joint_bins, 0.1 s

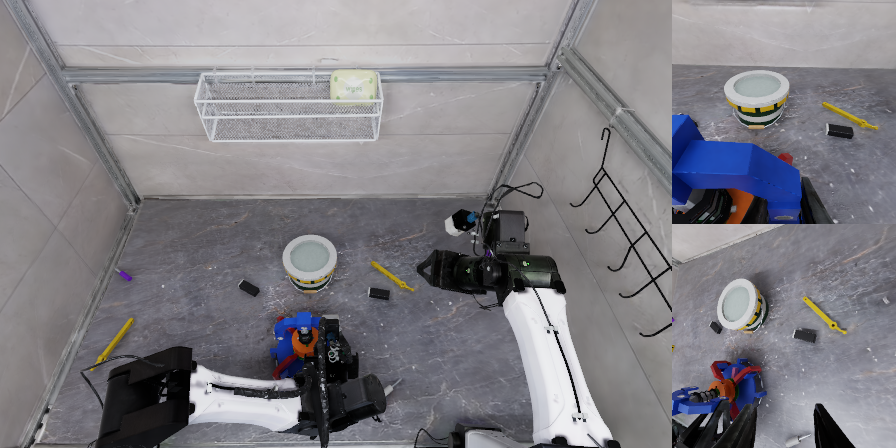R joints -4 69 71 -57 -27 7, 298 -251 249, 52 42 -74, 9 -89 -45, 41. L joints -80 108 63 -9 -72 -54, 228 -50 131, 96 0 -26, 0 -100 1, 18. Camera -120 -51 885, 65 -1 -76, -2 -100 0

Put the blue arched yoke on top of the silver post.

128 128 128 128 128 128 118 128 128 128 128 128 128 10
